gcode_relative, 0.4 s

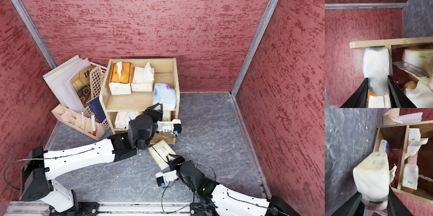R 207 -114 111, 75 55 -36, 29 22 93, 40. L 324 -72 345, 93 -34 -12, -10 7 -99, 39. Camera -139 -87 905, 64 1 -77, 1 -100 0

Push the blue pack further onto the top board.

T1 G91 G1 X0.0 Y0.0 Z0.0 A0.0 B0.0 C0.0 S33.7
T2 G91 G1 X-37.7 Y10.2 Z10.1 A-0.3 B0.1 C0.2 S32.1
